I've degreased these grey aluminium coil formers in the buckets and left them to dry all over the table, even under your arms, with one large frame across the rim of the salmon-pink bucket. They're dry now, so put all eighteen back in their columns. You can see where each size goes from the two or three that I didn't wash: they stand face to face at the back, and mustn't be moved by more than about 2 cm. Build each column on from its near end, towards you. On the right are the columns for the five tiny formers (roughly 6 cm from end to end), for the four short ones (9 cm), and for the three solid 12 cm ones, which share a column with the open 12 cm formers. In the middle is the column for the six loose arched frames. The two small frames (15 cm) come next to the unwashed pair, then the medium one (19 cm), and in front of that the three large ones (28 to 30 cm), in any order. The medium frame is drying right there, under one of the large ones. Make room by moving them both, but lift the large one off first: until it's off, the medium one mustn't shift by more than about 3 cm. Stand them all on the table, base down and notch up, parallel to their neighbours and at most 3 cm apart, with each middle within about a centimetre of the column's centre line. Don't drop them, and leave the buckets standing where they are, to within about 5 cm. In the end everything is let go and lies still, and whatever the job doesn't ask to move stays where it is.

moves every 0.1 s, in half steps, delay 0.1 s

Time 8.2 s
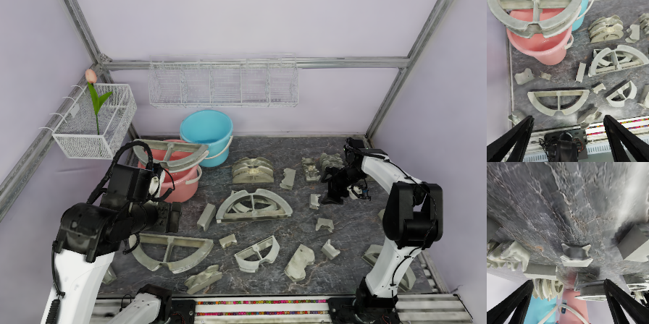C550 R574698377460591511482504402092 L447641327508583555599500487092

R495512484492498503500
R496504489
R498500495
R497498496
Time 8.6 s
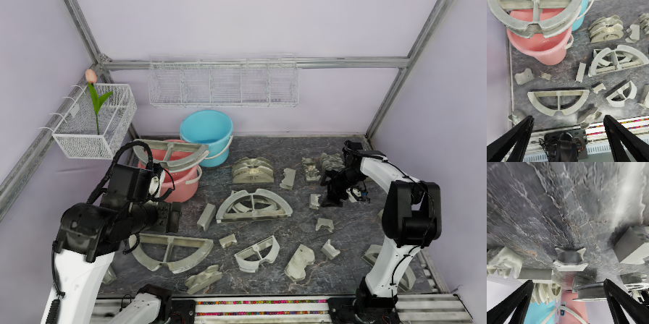C550 R573700375459591508482500402092 L447641327508583555599500487092

hold
hold
hold
hold
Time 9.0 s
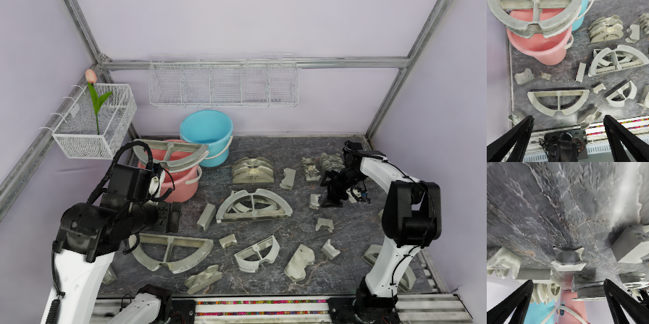C550 R573700375459591507482499402092 L447641327508583555599500487092

hold
R488510505504498502500
R478522509507494504500
R475534510507496504500
R478538513506498501500
R485534517506500501500
R490526520507504499500
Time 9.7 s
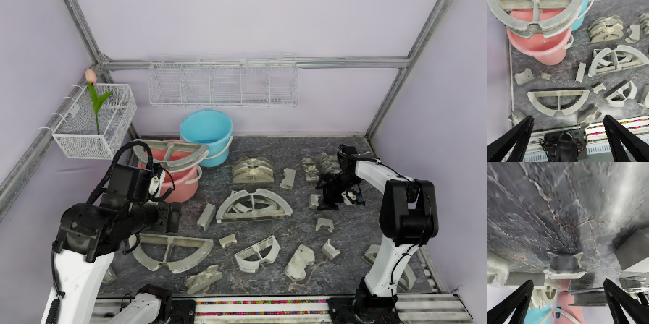C550 R570705374458590506485500401092 L447641327508583555599500487092

R491520518506504501500
R494518513
R494518508502504501500
R494520504
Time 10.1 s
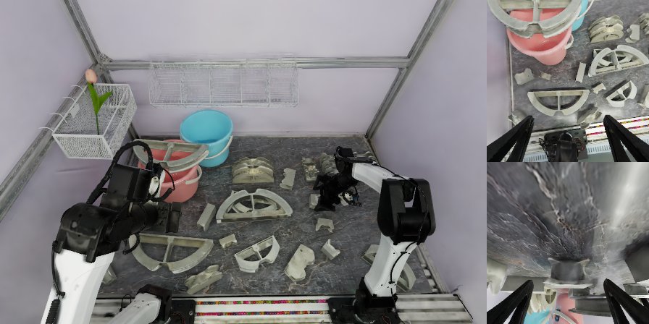C550 R568708375457590507486501401092 L447641327508583555599500487092

R495518502498504499500
R496512504498504499474
R497508505500504500474
R501504507500504500486
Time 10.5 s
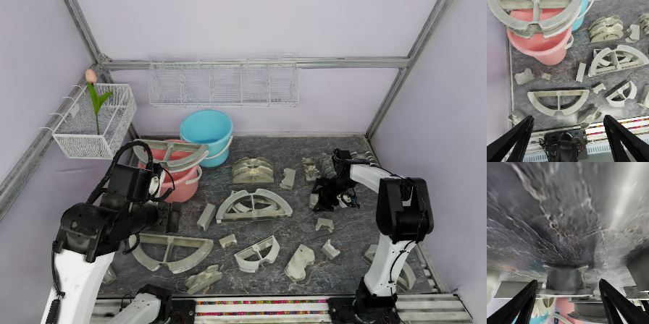C550 R568710374457590506486500401080 L447641327508583555599500487092

R501502507
R501502507
R501500507
R501500507
R501500507
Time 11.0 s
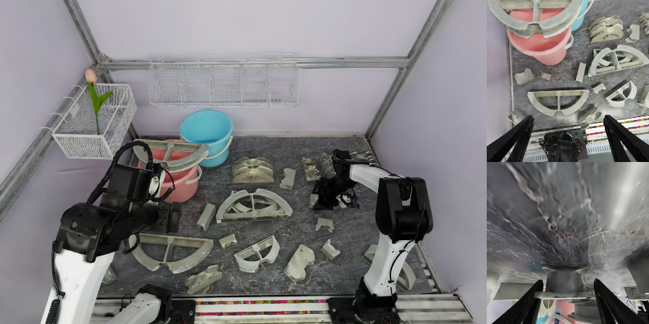C550 R567711374457590506486500401066 L447641327508583555599500487092

R499500506
R500500504
R501498503
R501498503
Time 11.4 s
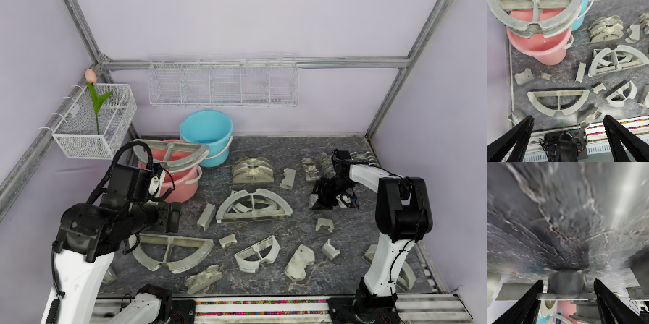C550 R567711375457590506484500401066 L447641327508583555599500487092

hold
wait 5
R499498502503500499460
R499498502503500499460
R499496502503500499460
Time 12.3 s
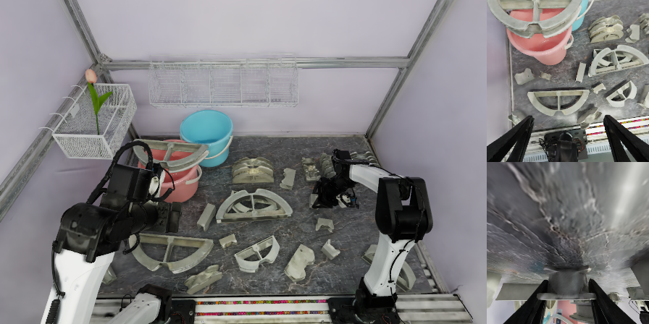C550 R567711375457590507484500401053 L447641327508583555599500487092

R499494502502500501460
R499476502502500501460
R499458502
R501432498505494498490
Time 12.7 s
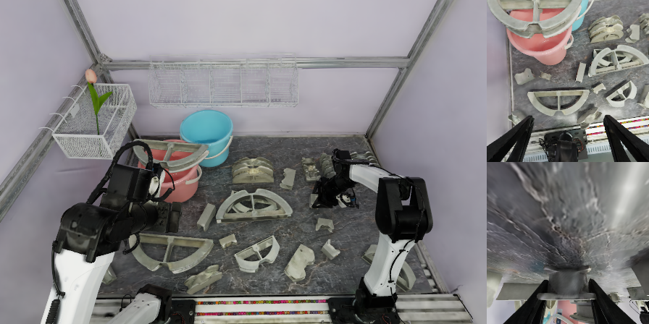C550 R567711375457590507484500401053 L447641327508583555599500487092

R504410493507490495490
R510408489517480488490
R515414487526470484490
R518432491532464480490
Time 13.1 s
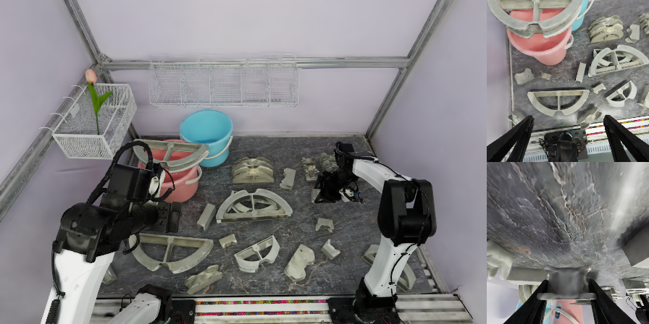C550 R568702376460591509488504401053 L447641327508583555599500487092

R519446498538462479490
R520456501538460477490
R521462499541460476490
R520466496540458473490
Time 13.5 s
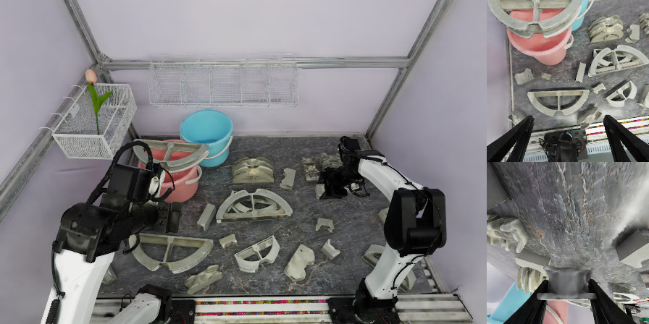C550 R571694376466592517505520402053 L447641327508583555599500487092

R521466497541458471490
R521466499542458470490
R521466502542458470490
R521468506543458468490
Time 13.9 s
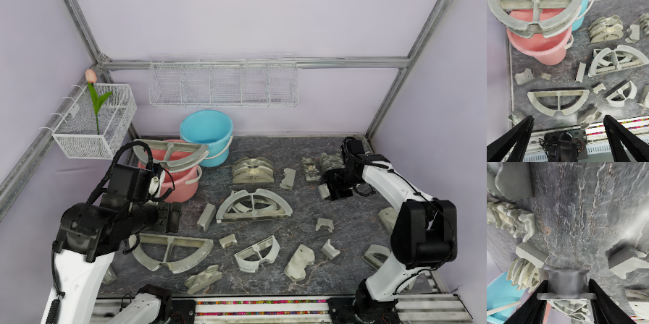C550 R573691373473593525526532409053 L447641327508583555599500487092

R521470513543460468490
R519474521546460467490
R518474527546460467490
R515474532547462465490
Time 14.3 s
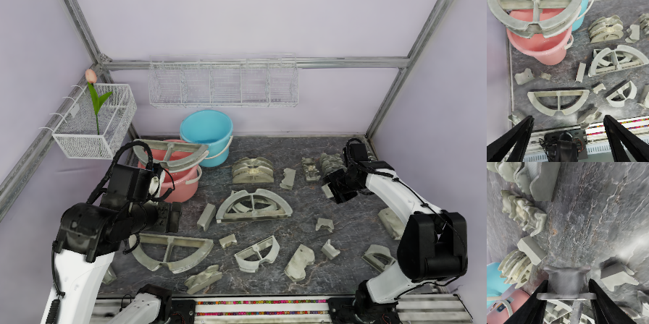C550 R576690373479591535546541421053 L447641327508583555599500487092

R514474538549462464490
R512474544549462464490
R510472547552464463490
R509470554554466464490
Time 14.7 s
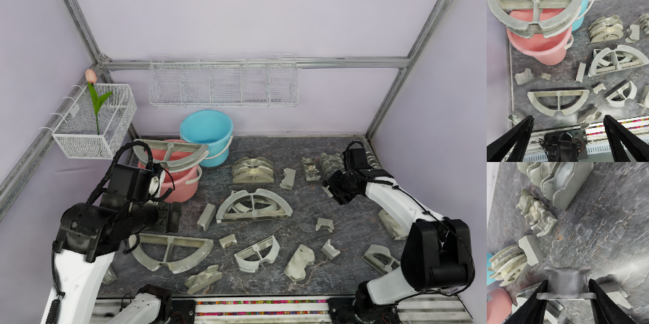C550 R577690375485588546565543438053 L447641327508583555599500487092

R506468555555466462490
R504464560556468463490
R502462564557468462490
R499460564559468462490
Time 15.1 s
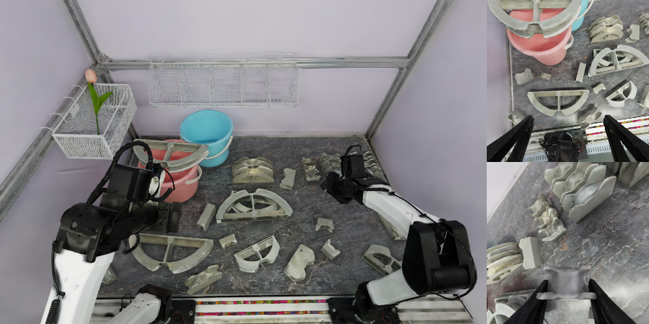C550 R578692379490581557580541457053 L447641327508583555599500487092

R499458564559470462490
R497456564559472462490
R494458562560474461490
R492460556560476461490
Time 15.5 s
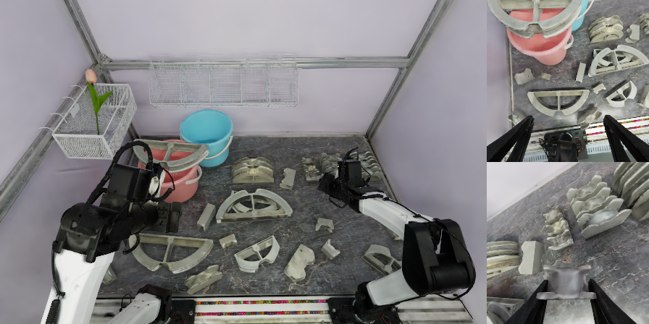C550 R577693385492571570591533477053 L447641327508583555599500487092

R492464552558476460490
R495462547558478460490
R496456545561480459490
R494460539560482461490
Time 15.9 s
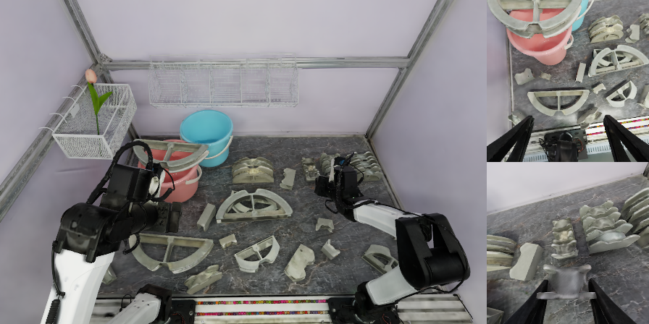C550 R576695389493559581598519494053 L447641327508583555599500487092

R491466531556484463490
R493482528547488474490
R495490524538494483490
R496492522530496490490
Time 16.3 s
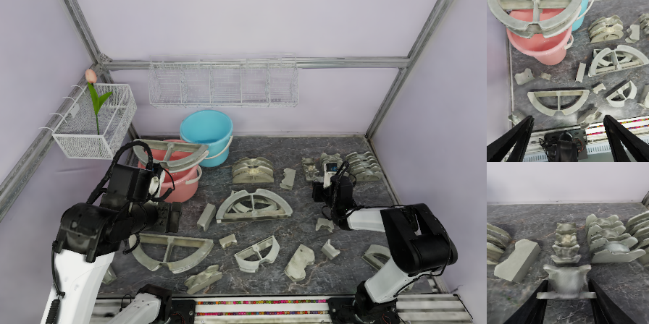C550 R574700390494548587600504505053 L447641327508583555599500487092

R497478519527498496490
R498474517521500497490
R499476515518500500490
R501486512513500500490
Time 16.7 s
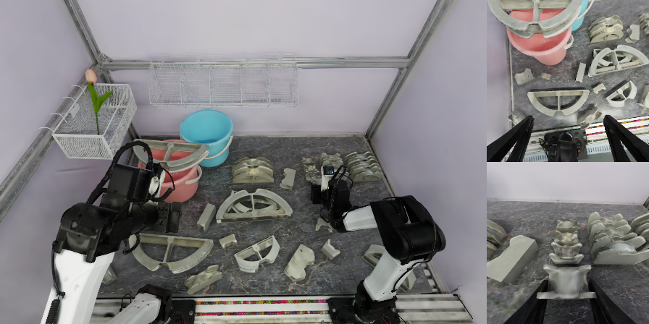C550 R574703392494546589600501507053 L447641327508583555599500487092

R500490509511500501490
R500488509513502502490
R499486511513502502490
R499488511513502502490
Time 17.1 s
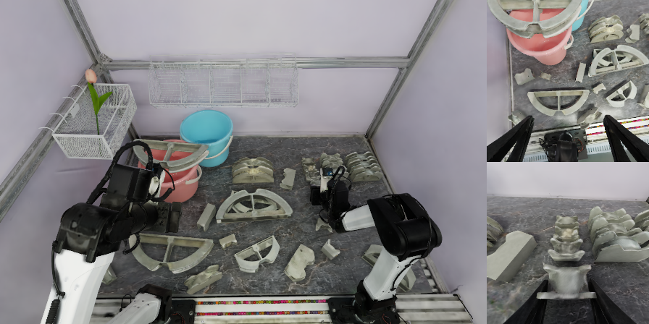C550 R574706391494548588600501507053 L447641327508583555599500487092

R499488511513502502490
R499480511514502503490
R498474513514502503490
R500468513516502504490
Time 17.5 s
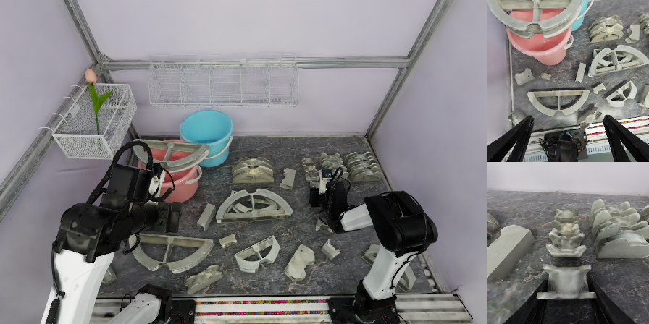C550 R574709391494549587600500507053 L447641327508583555599500487092

R500468513516502504490
R500468513516502504490
R498468513516502504490
R499472511514500503490
R500478509513500502490
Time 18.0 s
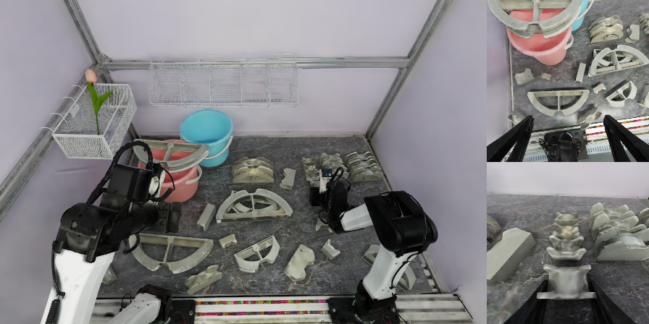C550 R574707392494547588600501507053 L447641327508583555599500487092

R500484504508500502490
R502492501
hold
hold
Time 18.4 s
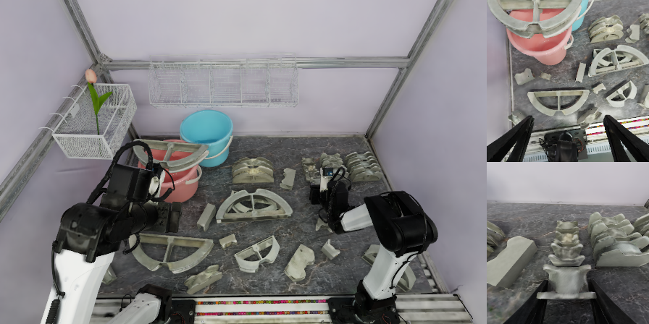C550 R574705393493543590600501507053 L447641327508583555599500487092

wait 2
R499504506496500498490
R496506512
R496512516498500499490
R497516523502500501490
R498512521
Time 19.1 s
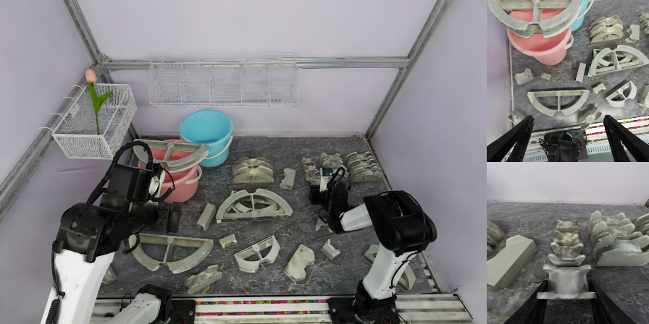C550 R574705393493543590600501507053 L447641327508583555599500487092

R498506517
R496498516504500502490
R496500513502500501490
R497508510498500499490
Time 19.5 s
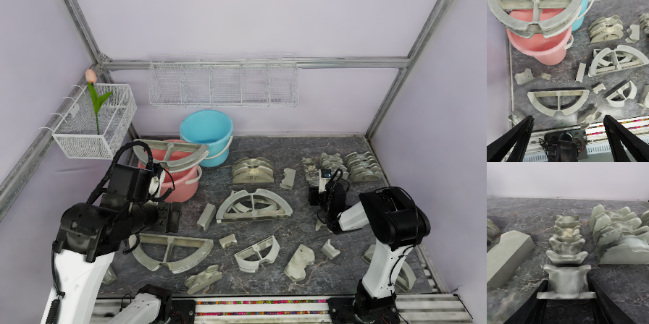C550 R574709394494544589600501507053 L447641327508583555599500487092

R498512508
R498510508498500499490
R500506509
R499500511
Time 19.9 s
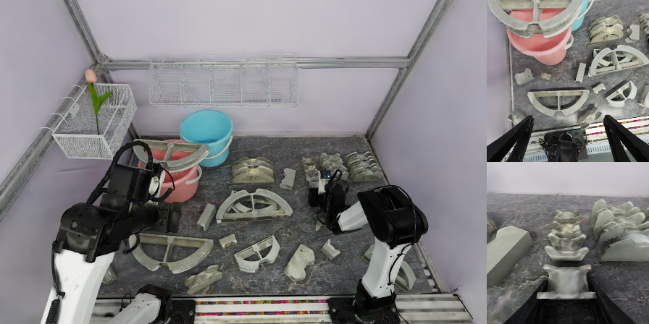C550 R574711393494546589600501507053 L447641327508583555599500487092

R499498511
R499498511
R499498511
R500498509
R499498506
hold
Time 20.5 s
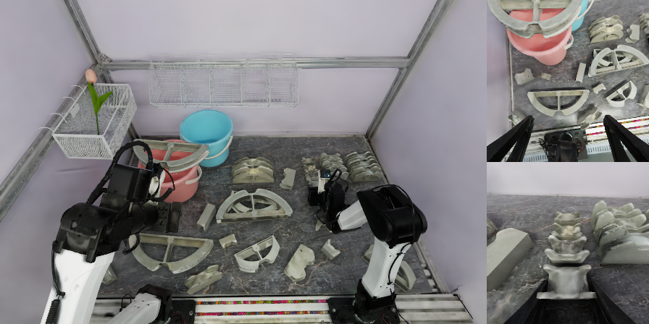C550 R573711394494545589600501507053 L447641327508583555599500487092

hold
hold
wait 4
R498502499498500499534 L496500512496492500500
R498500499498500499534 L491500522494484499500
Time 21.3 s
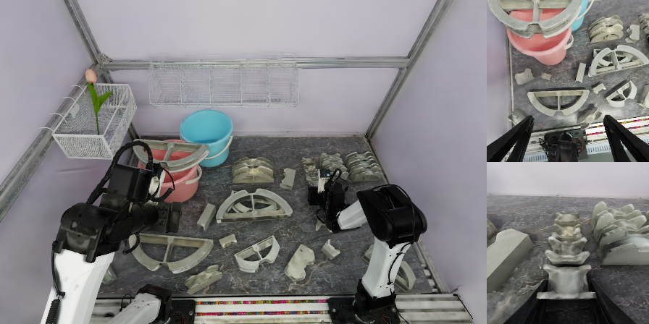C550 R573711395494545589600501507053 L447641327508583555599500487092

R499498497498500499529 L482512540490468497495
R503502490 L473524549488456496495
R504498479 L462536553489446499491
R504492470 L458542553489442499493
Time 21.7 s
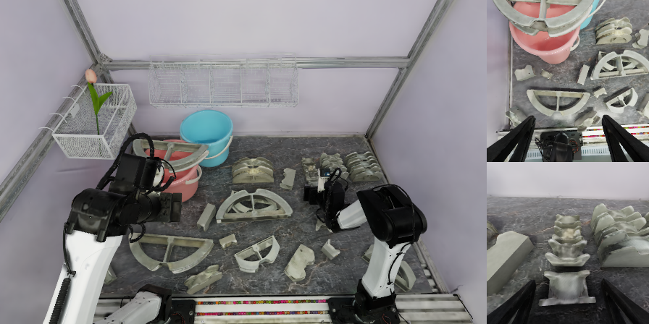C550 R573710395494545589600501507085 L446643333503586551600498499087

R505486449494500499500 L453554546488440501489
R506482434492500498500 L448564541486440502492
R497482420483496498500 L448566532487442503492
R490486412475492496500 L447568529487442504495
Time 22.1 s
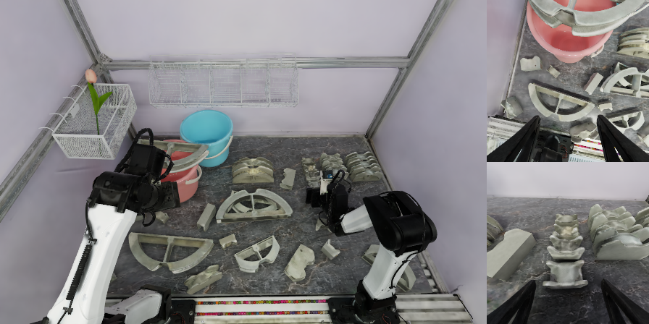C550 R574707390494545589600501507085 L440651340490590543597498526074

R473488415463480497494 L446570522487444504500
R460498415455472496494 L445570517487444507500
R441504426451462500490 L441572511487444507500
R424500437452454503493 L442574504487444509500
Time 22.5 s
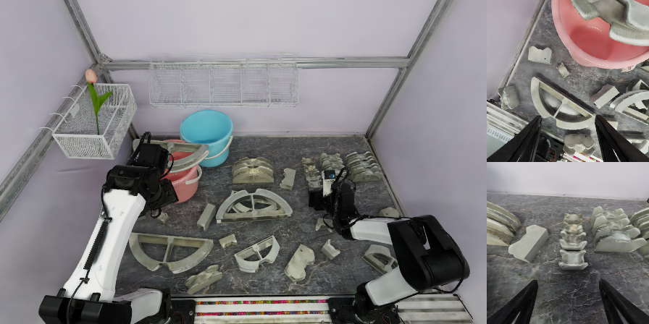C550 R571699381488553584599502513079 L434662344480592533587501550070

R416494445453450505491 L440576499488444510500
R413490445454448506494 L440578495487442512500
R412490443455448509500 L439576487487442512500
R413490441455450513500 L439576483487440513500
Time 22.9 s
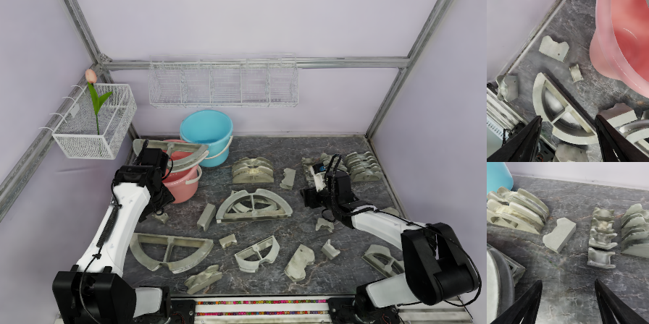C550 R559694378470565569594508533069 L426673345471593521571506570070

R415496437453450514500 L438574476488440514500
R416502436450450515500 L441574470488440514500
R418504432449450517500 L444570465490440515500
R419500430450452520500 L447566462492442516500
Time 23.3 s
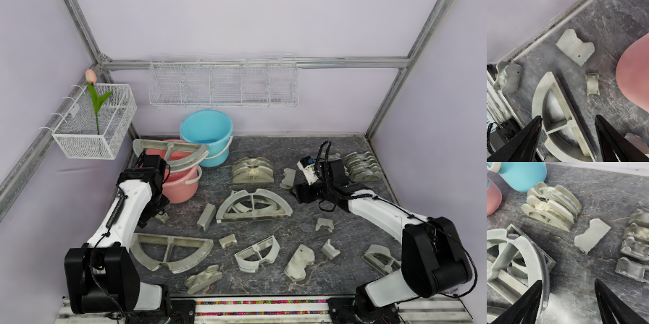C550 R549689376454571553586519548069 L420683344465593510551511585070

R422492428449454521500 L457558470496444512500
R423486426449454521500 L465550476501444507500
R426478425450456524500 L470540496507446499500
R428474424448458528500 L475536510513450493500
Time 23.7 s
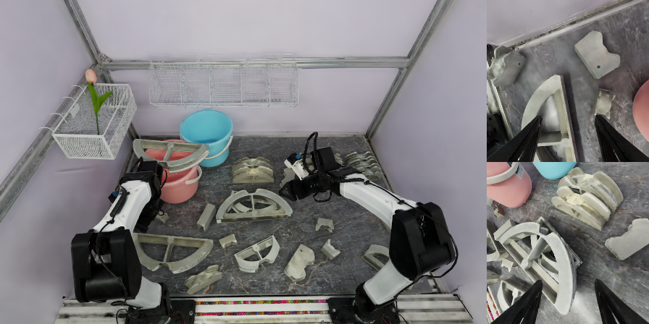C550 R536686372438574526571538560069 L414692343461592500524509597070

R432468421445460529500 L471536526515454487500
R432462421445462530500 L470532543517456484500
R432454421444466532500 L462530555520458483500
R436450423445468533500 L459526560521460484500
